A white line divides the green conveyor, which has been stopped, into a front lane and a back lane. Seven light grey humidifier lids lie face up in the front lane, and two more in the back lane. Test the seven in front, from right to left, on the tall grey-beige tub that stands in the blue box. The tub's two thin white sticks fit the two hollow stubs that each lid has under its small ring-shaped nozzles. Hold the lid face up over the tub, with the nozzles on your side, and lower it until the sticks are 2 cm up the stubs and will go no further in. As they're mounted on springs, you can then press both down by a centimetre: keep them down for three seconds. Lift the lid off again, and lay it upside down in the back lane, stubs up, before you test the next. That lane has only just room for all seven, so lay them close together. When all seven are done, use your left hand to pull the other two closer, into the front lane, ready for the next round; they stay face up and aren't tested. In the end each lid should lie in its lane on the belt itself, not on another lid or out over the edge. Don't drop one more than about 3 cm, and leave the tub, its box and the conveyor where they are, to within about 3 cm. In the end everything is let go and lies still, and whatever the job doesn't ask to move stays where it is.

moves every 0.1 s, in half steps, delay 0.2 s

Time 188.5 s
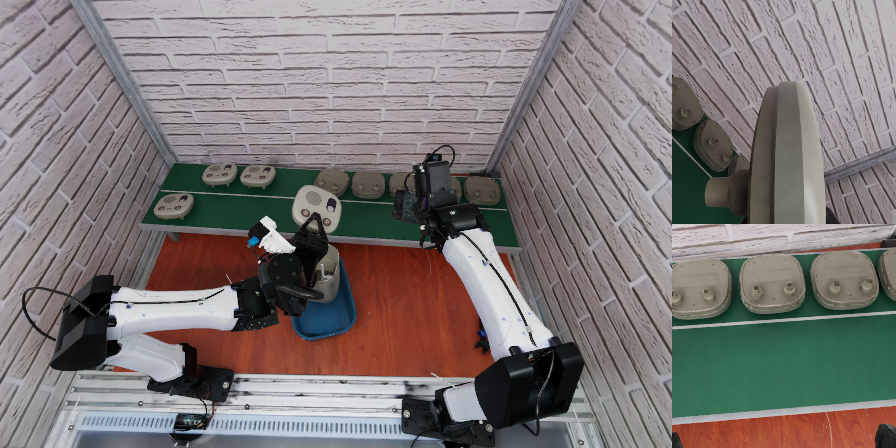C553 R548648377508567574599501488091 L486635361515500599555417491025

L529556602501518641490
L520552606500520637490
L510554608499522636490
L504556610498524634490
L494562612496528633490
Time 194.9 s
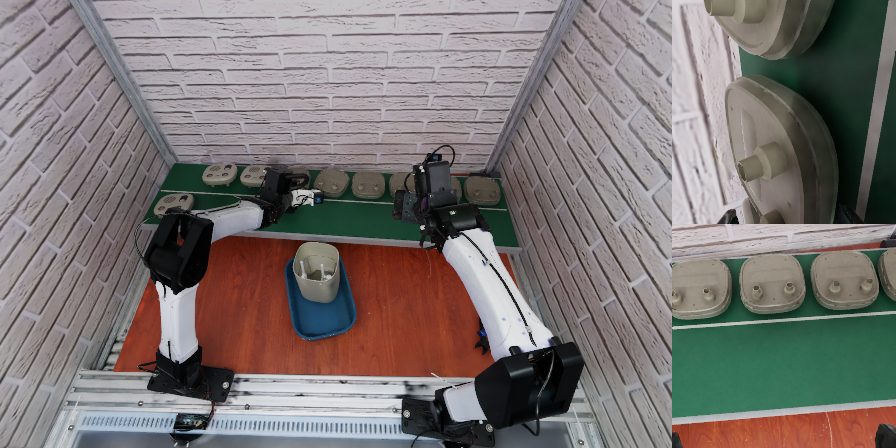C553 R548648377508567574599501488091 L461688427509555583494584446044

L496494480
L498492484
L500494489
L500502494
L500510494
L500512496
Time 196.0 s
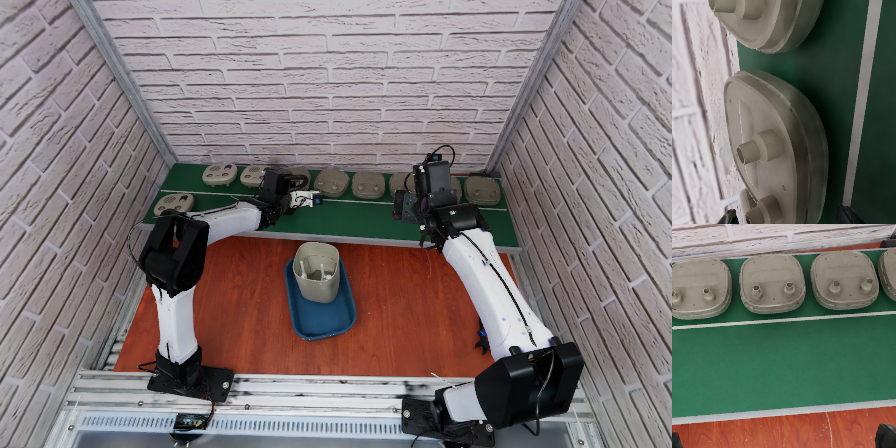C553 R548648377508567574599501488091 L460687425509556583495583445044

L497500497
L497498493499500503500
L489482483
L484460476498502501500
L459434482503504497500
L437418492508506493500
L389432500510504492500
L354454505509502495500
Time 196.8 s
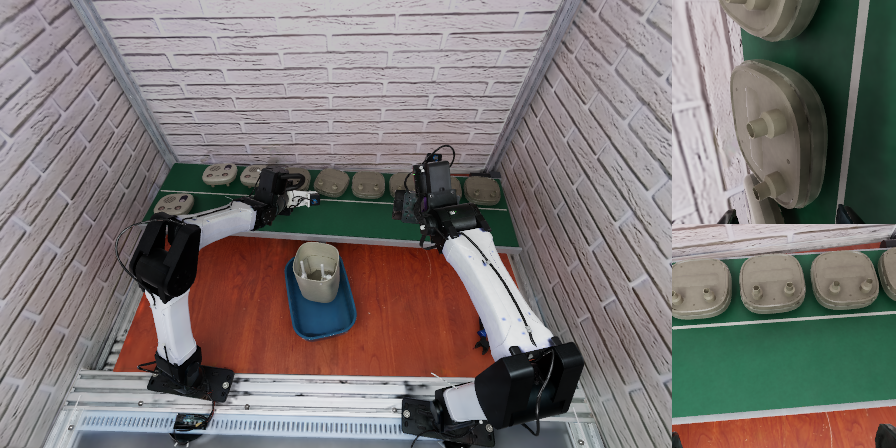C553 R548648377508567574599501488091 L457680421511555583496583445044

L336474497507502497500
L340476491512504498500
L348470478516508498500
L352460467521508498500
L356454455525510503500
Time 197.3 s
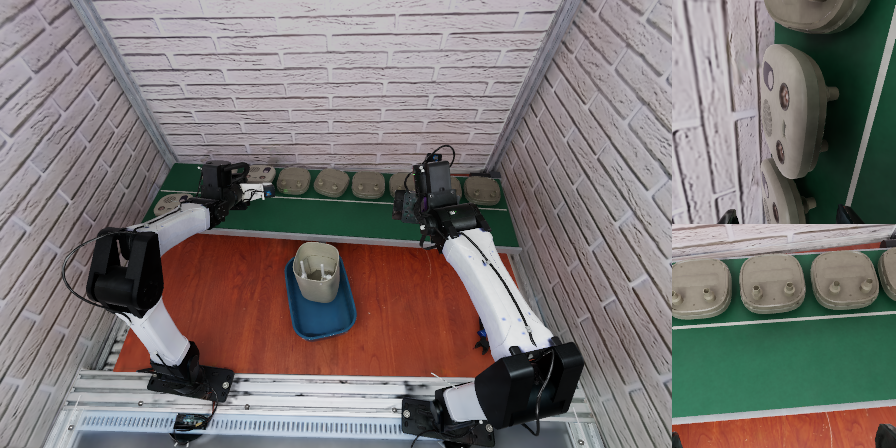C553 R548648377508567574599501488091 L420675419507553585504585447044

L361452445527510504500
L370460430531510509500
L375466422533508513500
L391484418532506516505
L400494421531504518505
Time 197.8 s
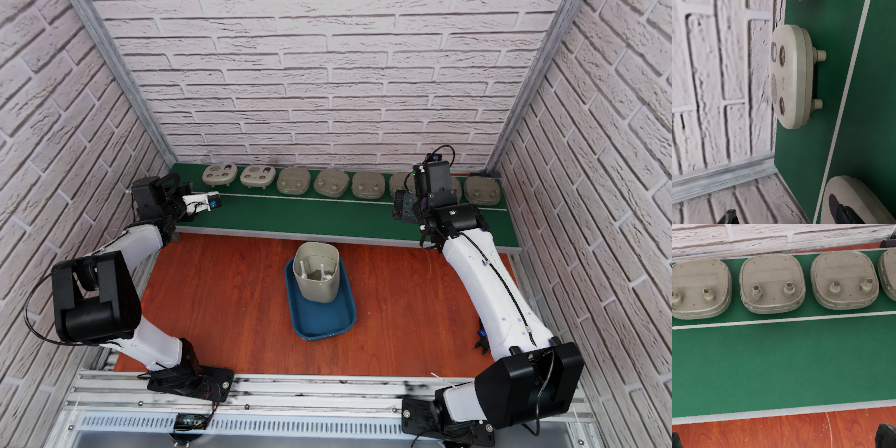C553 R548648377508567574599501488091 L386671405502542591506590458044

L432516441524504517500
L456532459518504514500
L485538484513506510500
L497548497507508506500
L500546504501506504500
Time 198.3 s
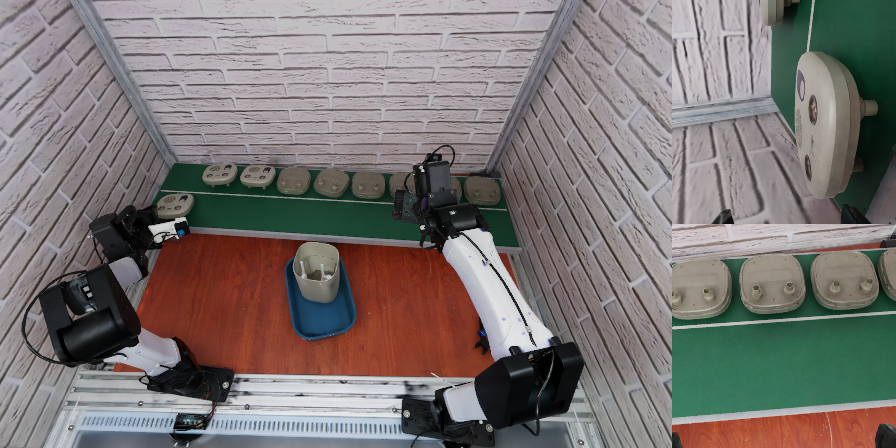C553 R548648377508567574599501488091 L371676391495534594504594466049

L499538503
L499524503501504504500
L499518503
L499514503
L501514502
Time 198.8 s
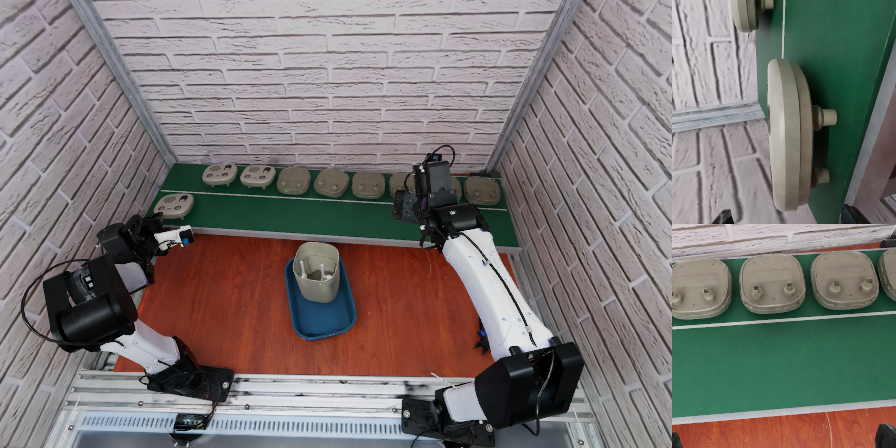C553 R548648377508567574599501488091 L371683391497533594503594467049

L501516502
L503516501
L502514499
L501508497
L500502500
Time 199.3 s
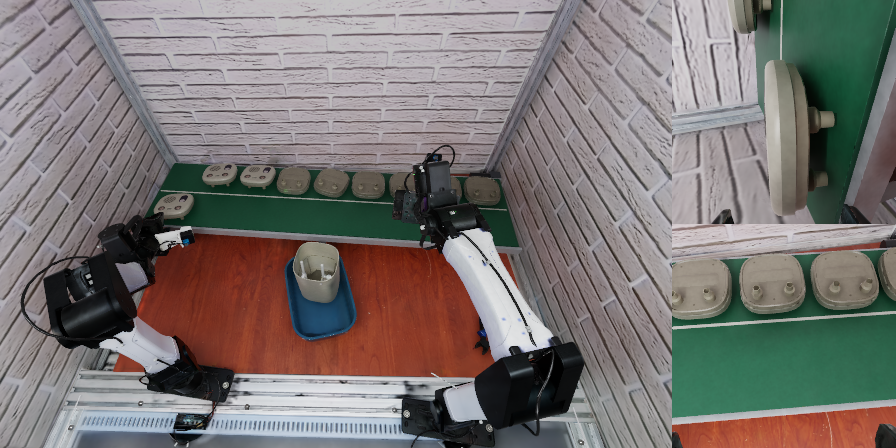C553 R548648377508567574599501488091 L372685392498533594502594467049

hold
hold
hold
hold
hold
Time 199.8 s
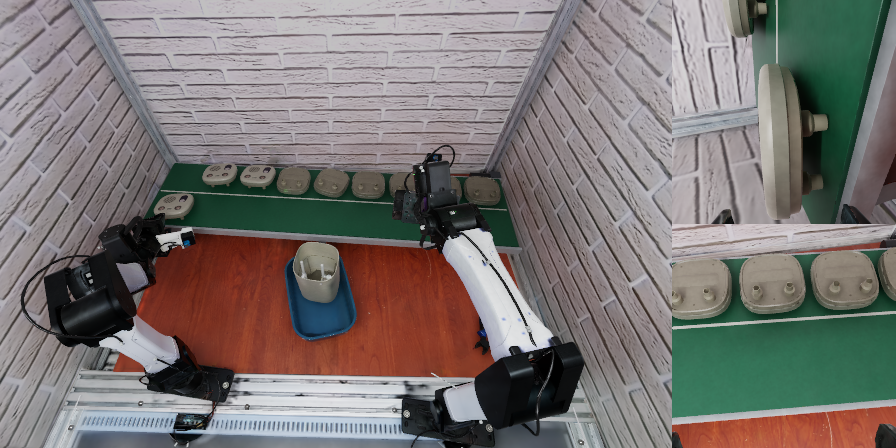C553 R548648377508567574599501488091 L372685392498533594501594467049

hold
L497500503
L496500506
L495500521
L494498534500498500500
L493492548
L492486557
L495486558
L494490556
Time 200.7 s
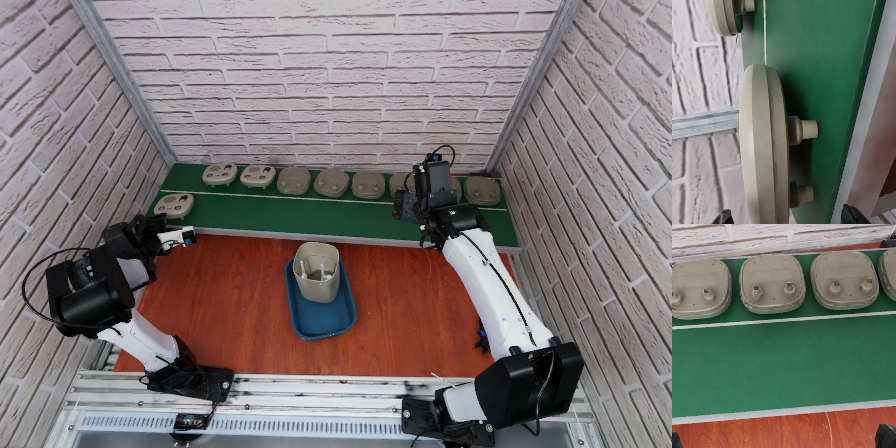C553 R548648377508567574599501488091 L371688395499535594502594465049

L494490550
L494488545
L494484534504496500500
L495482526
L496482519
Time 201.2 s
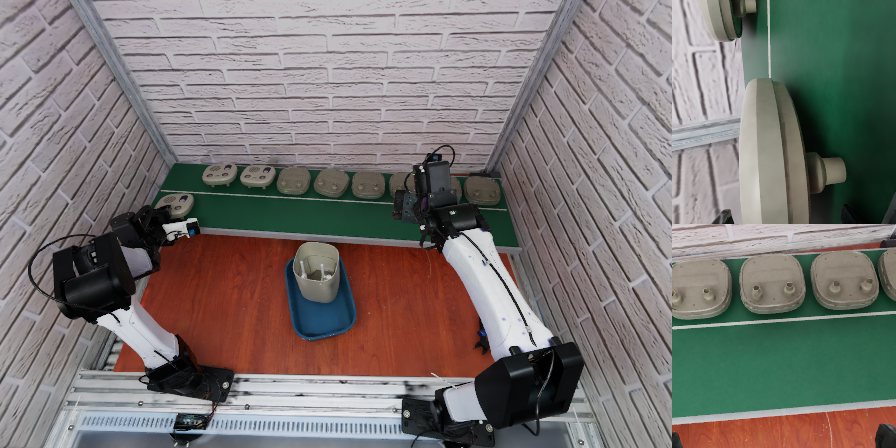C553 R548648377508567574599501488091 L371689403499535594501594465049

L498482516
L497484514
L497484514
L497484514
L498486511
L498492507
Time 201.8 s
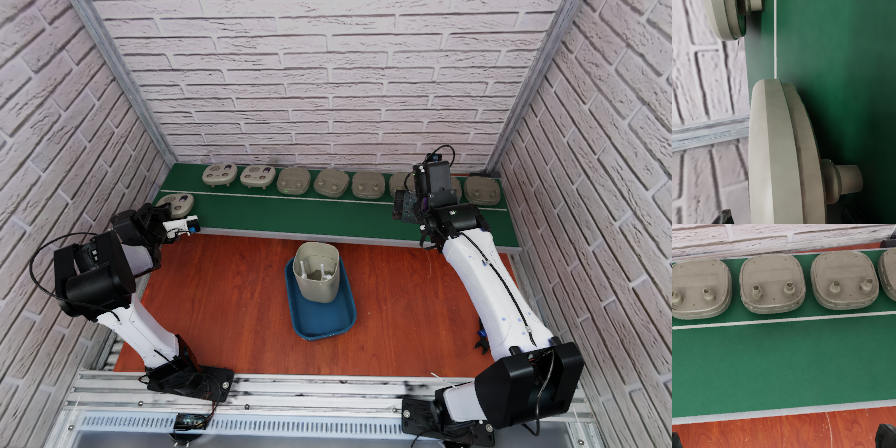C553 R548648377508567574599501488091 L371688405498535594501594465049

hold
hold
hold
hold
L500500500500502500464
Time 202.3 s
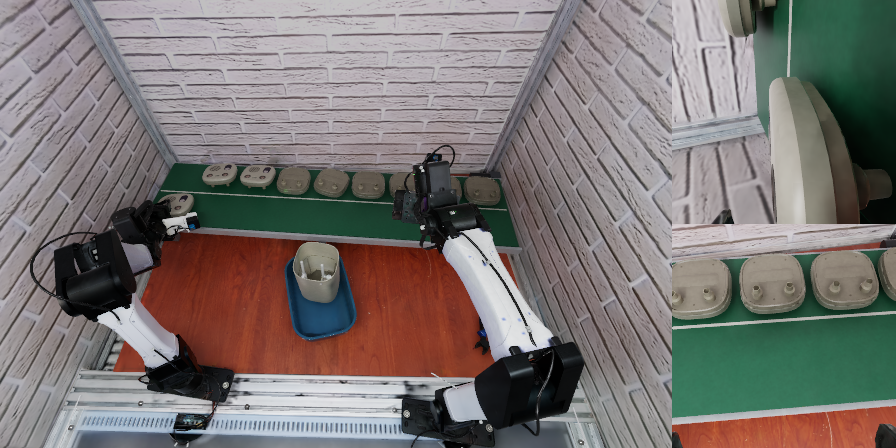C553 R548648377508567574599501488091 L370687406497533594502594467049

L500500500500502500464
L500500500500502500481
L502500499500502500488
L502500499500502500488
L503500501500502500488
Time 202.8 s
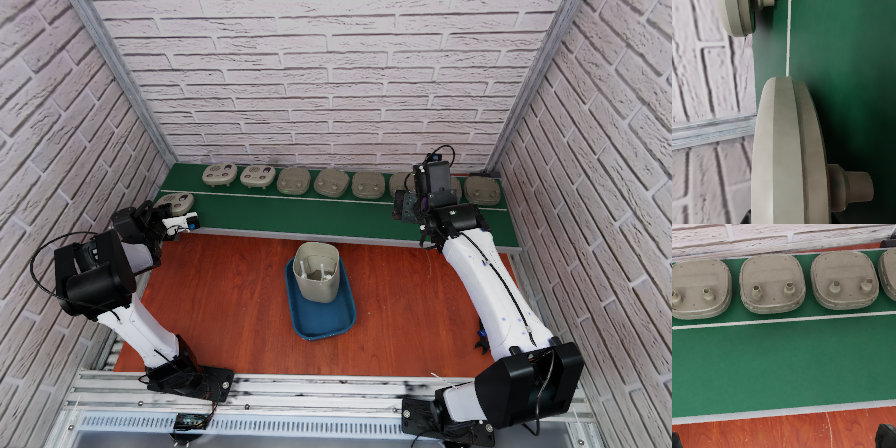C553 R548648377508567574599501488091 L370687406497534594502594466025

L504502499497502499490
L505502496495502498490
L505488490492500497490
L507474484490500495490
L516440485490498497490
L524406489494496502490
L546370508504496511490
L567344523514496518490
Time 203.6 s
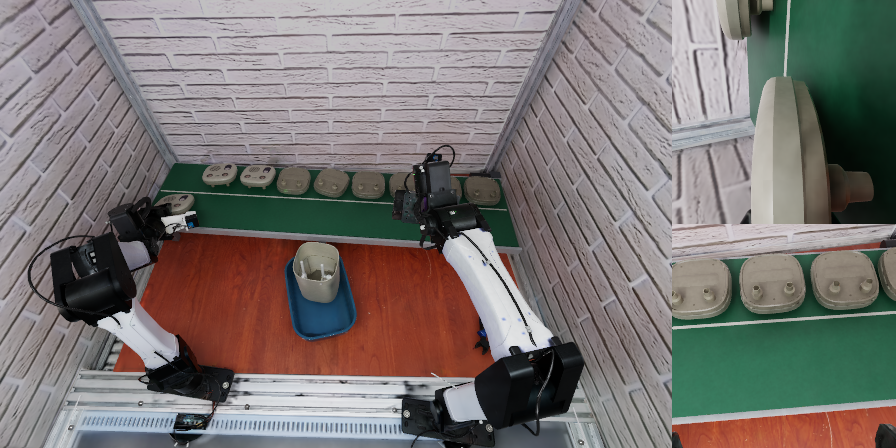C553 R548648377508567574599501488091 L372684405499541591505591459025

L597348529519496521490
L611364526521494520490
L624392514522494517490
L627408506523492515490
L627412491526490511490
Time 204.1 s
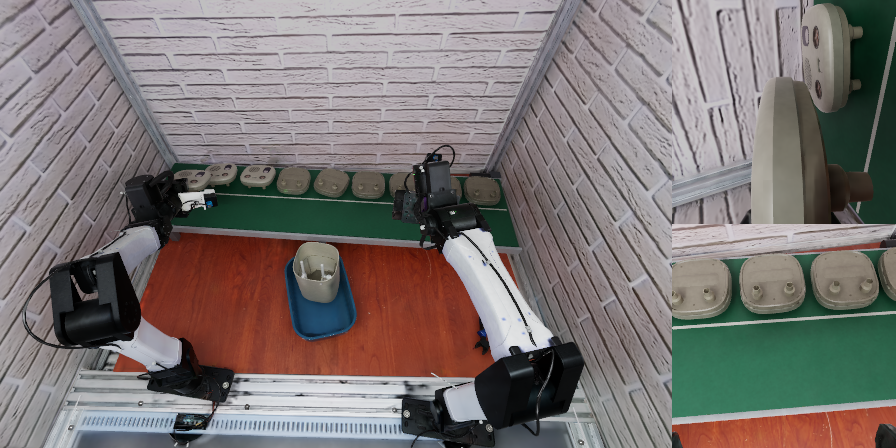C553 R548648377508567574599501488091 L393664411501536593493593465025

L628406480529490508490
L624398465532488505490
L619396454535488501490
L612396439536486499490
L605398429536486494490
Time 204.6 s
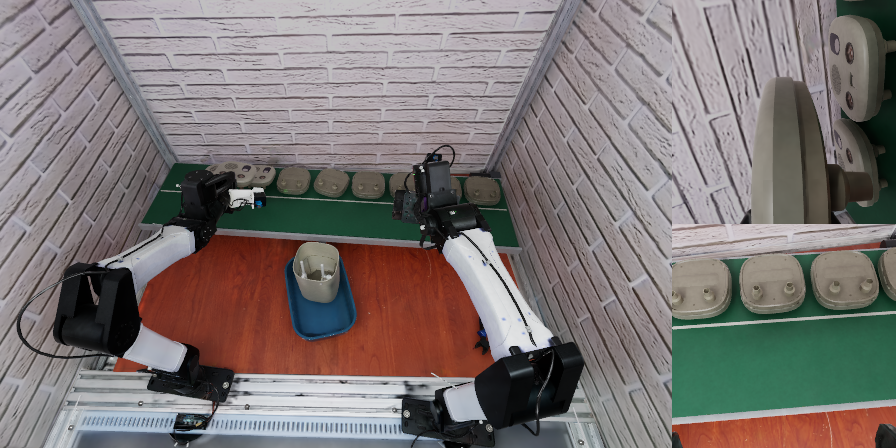C553 R548648377508567574599501488091 L432656408507530595482594472025

L595398414536484488490
L587400404535484484490
L576404391533484479490
L566408382531484475490
L551416373529484469490
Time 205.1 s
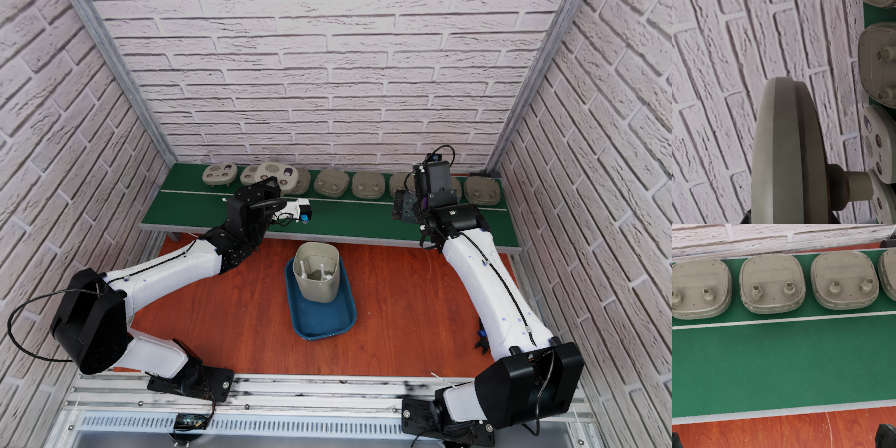C553 R548648377508567574599501488091 L460647393512520597479596483025

L540422366527484464490
L526446363523486459490
L515468363519488456490
L502502377513490461490
L493524393507492463490
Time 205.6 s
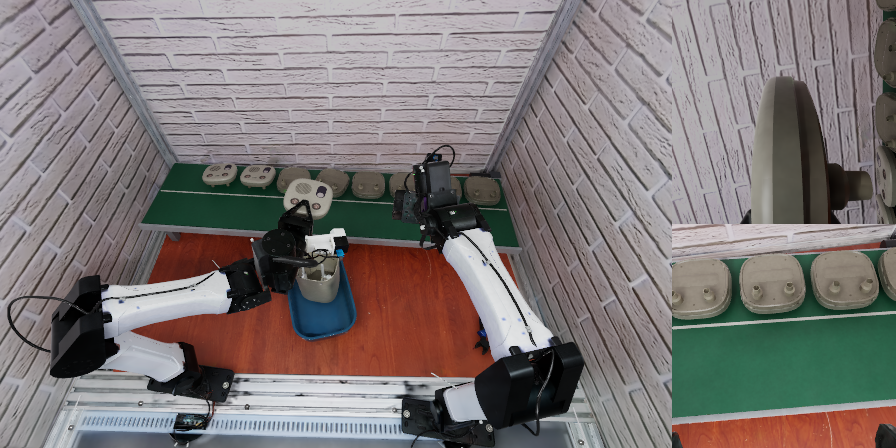C553 R548648377508567574599501488091 L483640362521506598489599496025

L480538433505490470490
L475548463503490475490
L472546489502488482490
L474538495501490487490
L478518498501490485490
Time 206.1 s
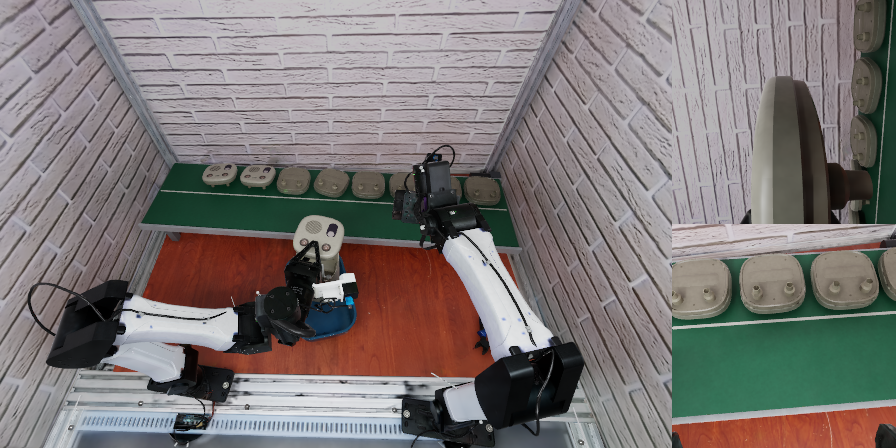C553 R548648377508567574599501488091 L486652347524503597495600498025

L480508499501492487490
L480502499501492487490
L480500499502494489490
L480498499501494491490
L480498499501494491490
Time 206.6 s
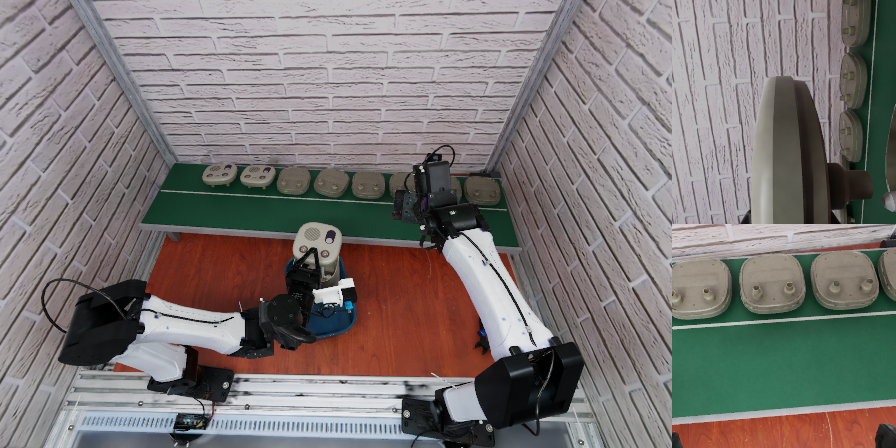C553 R548648377508567574599501488091 L486656347522502597496600498025

L482496498501494491490
L482496498501494491490
L485496499502494493490
L489494500502496493490
L493494498
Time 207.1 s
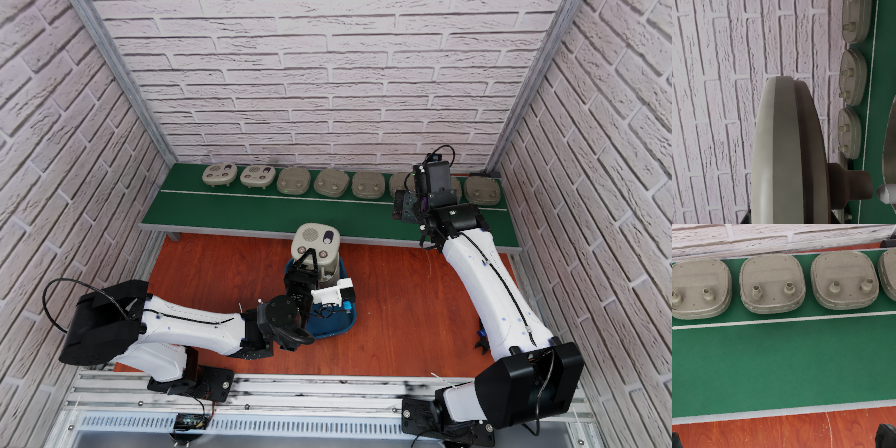C553 R548648377508567574599501488091 L484656347521502598498600499025

L497496499
hold
hold
hold
hold
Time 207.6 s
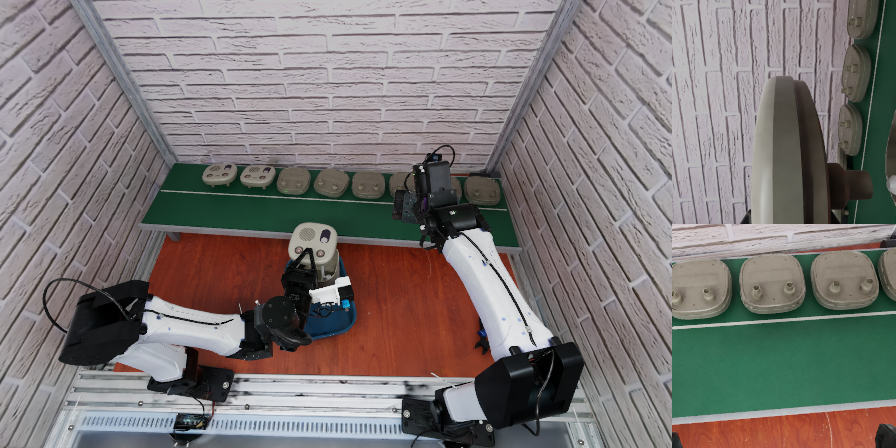C553 R548648377508567574599501488091 L483656347519501598501600499025

L500504500
L500508500
L500512500
L500516500
L502520499
L504526500
L504532500
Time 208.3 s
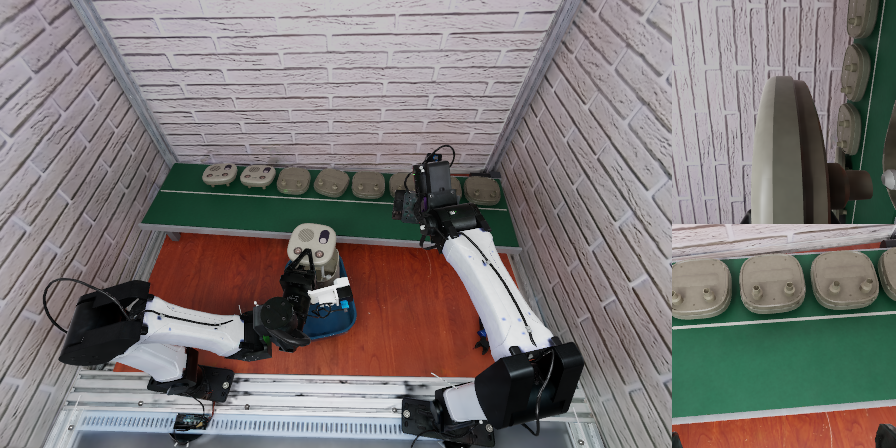C553 R548648377508567574599501488091 L482657347519500598502600499025

L504534500
L503534501
L503534501
L503532501
L503530501
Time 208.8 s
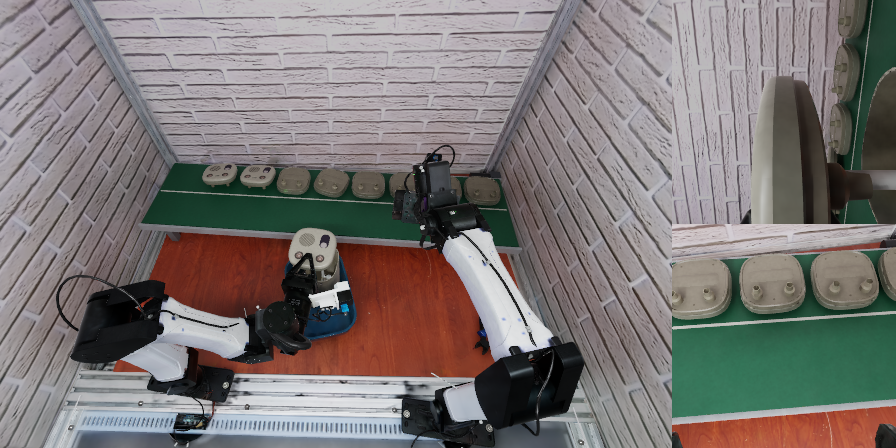C553 R548648377508567574599501488091 L483661347519500598502600499025

L503526501
L503524501498500507490
L503524501497500510490
L503524501498500511490
L503524501498500511490
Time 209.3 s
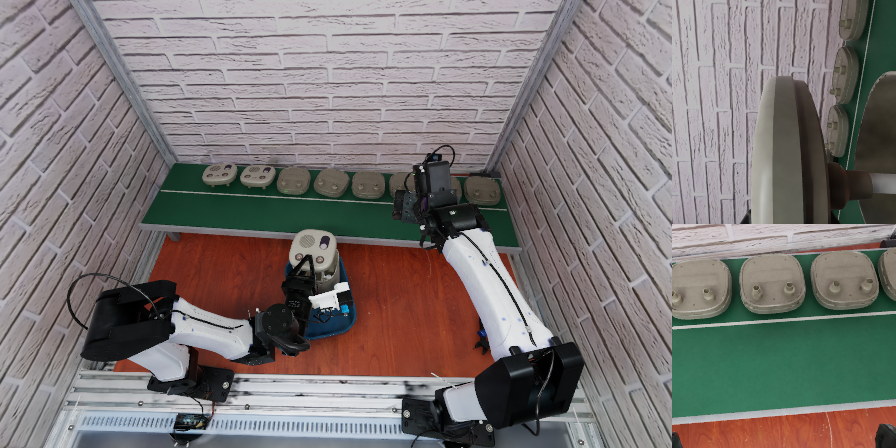C553 R548648377508567574599501488091 L483662347519499598506600500025

L503524501498500511490
L503524501498500511490
L503522501497500510490
L503516501499500509490
L501512502498500507490
L501508502
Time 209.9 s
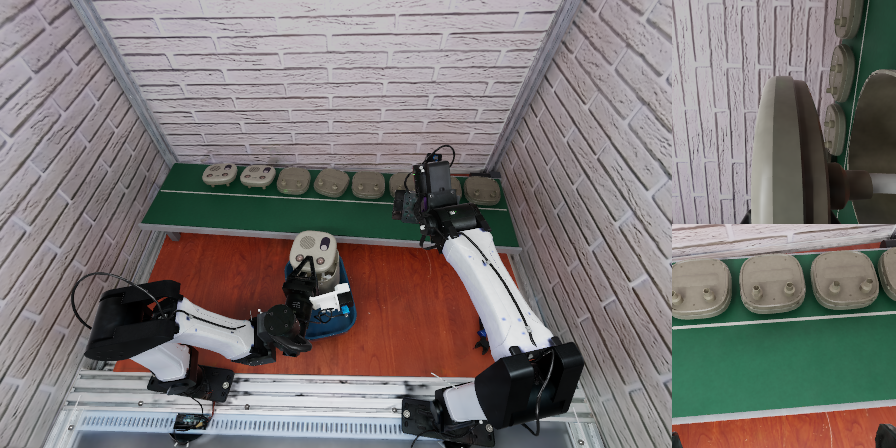C553 R548648377508567574599501488091 L483664347519500598504600500025

L500504500
L502502499
hold
hold
hold
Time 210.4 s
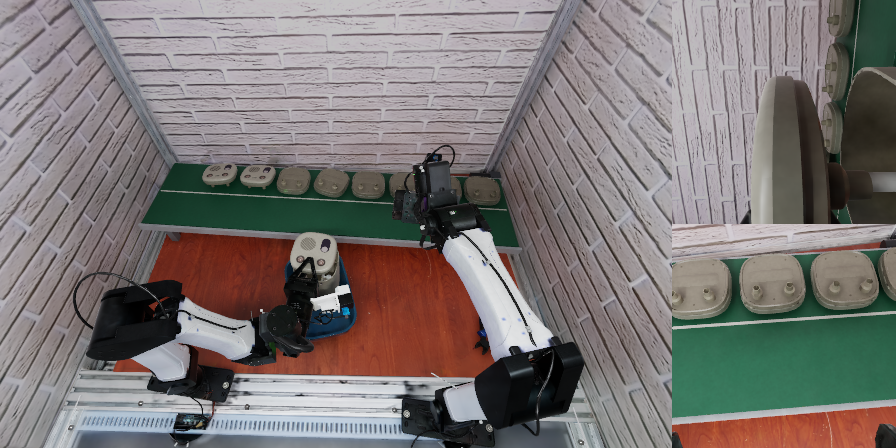C553 R548648377508567574599501488091 L483666347519501598501600499025

hold
hold
hold
hold
hold
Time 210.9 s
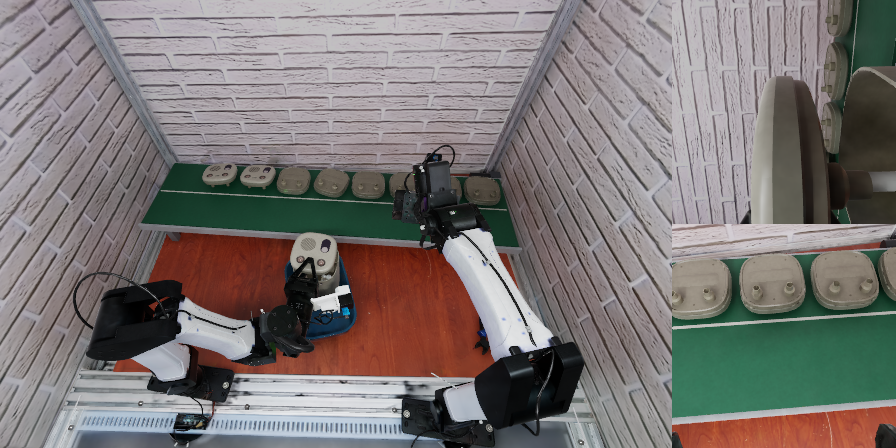C553 R548648377508567574599501488091 L483666347519501598500600499025

hold
hold
hold
hold
hold
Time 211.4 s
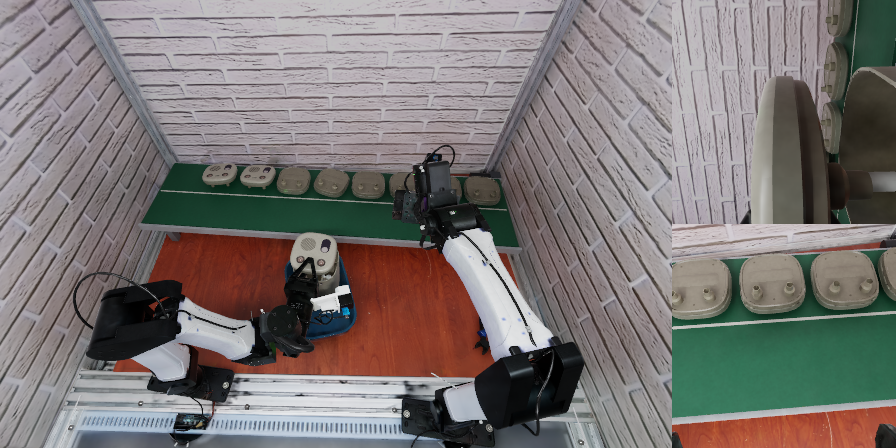C553 R548648377508567574599501488091 L483666347519501598500600499025

hold
hold
hold
hold
hold
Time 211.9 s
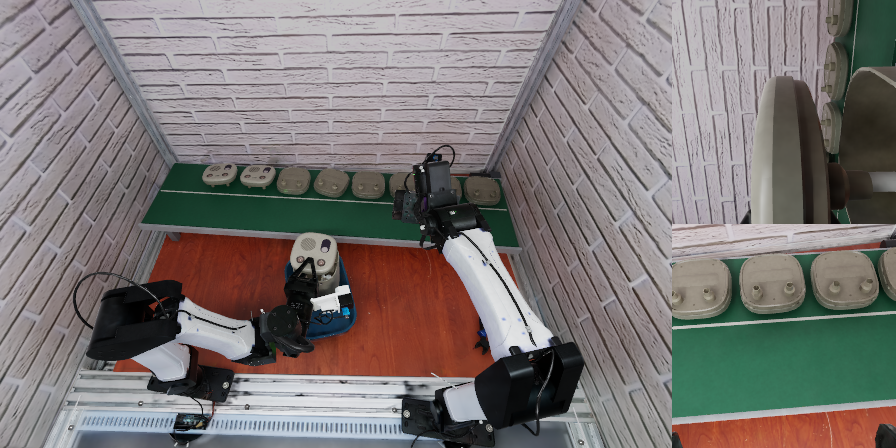C553 R548648377508567574599501488091 L483666347519501598500600499025

hold
hold
hold
hold
hold
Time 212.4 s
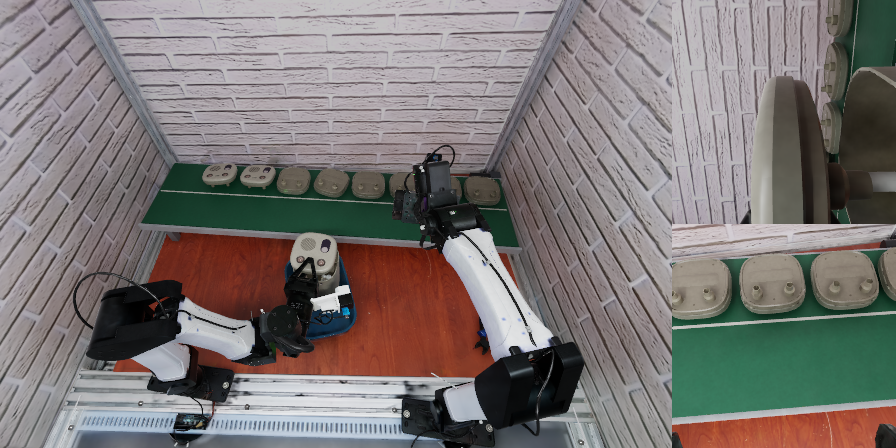C553 R548648377508567574599501488091 L483666347519501598500600499025

hold
hold
hold
hold
hold
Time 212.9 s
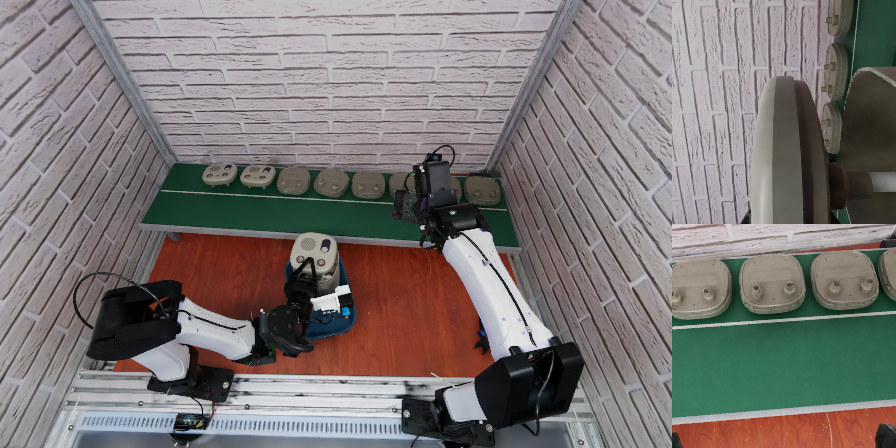C553 R548648377508567574599501488091 L483666347519501598501600499025

hold
hold
hold
hold
hold
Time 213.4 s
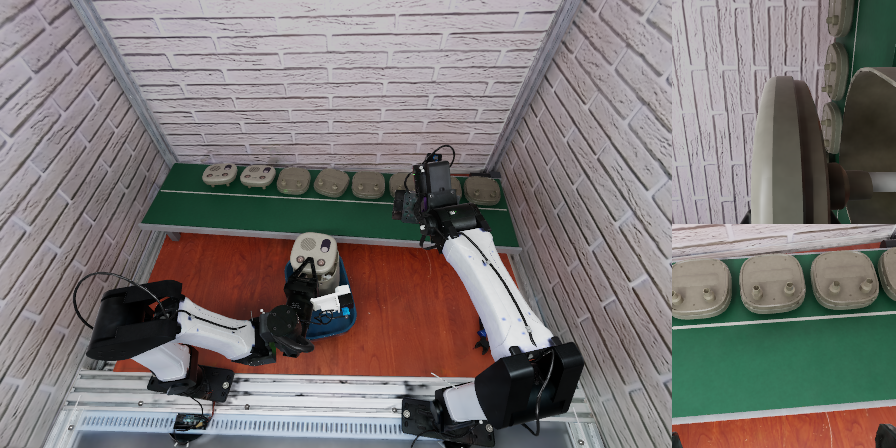C553 R548648377508567574599501488091 L483666347519501598501600499025

hold
L500486500
L500474500
L500464500
L500456500
L501454502
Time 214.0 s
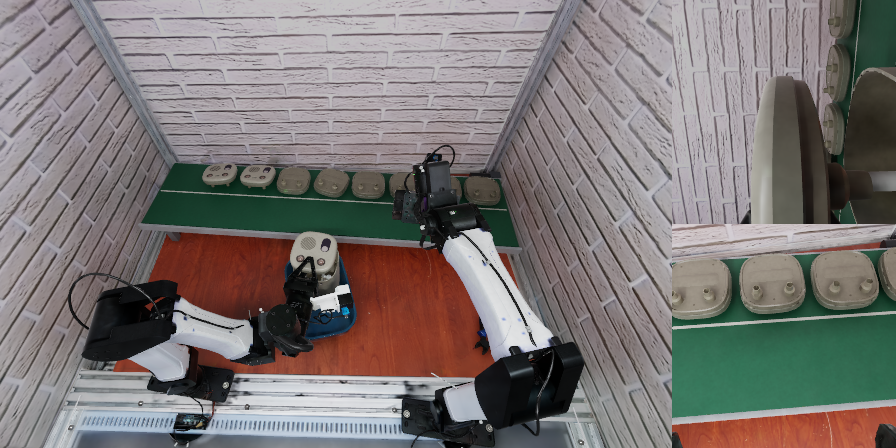C553 R548648377508567574599501488091 L483664347520501598500600499025

L499450503
L496460501500496496490
L494470502502496493490
L494480502502496493490
L494482502502496493490
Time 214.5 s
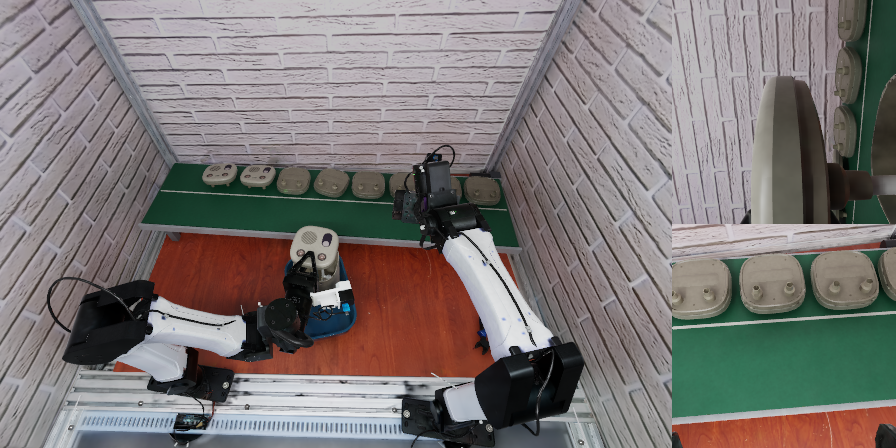C553 R548648377508567574599501488091 L484658346521502598498600499025

L494482502502496493490
L494482502502494493490
L494482502501494491490
L494482502502496493490
L494486502502496493490
L494492500
